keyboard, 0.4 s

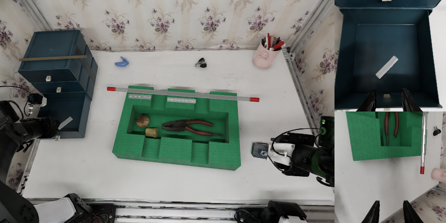R 277 545 172, -19 84 51, 14 -49 86, 32. L -453 650 304, -1 82 58, 100 -1 2, 32. Camera 748, -4 88 47, 100 4 0

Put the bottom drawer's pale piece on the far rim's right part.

L> f1 w11 k4
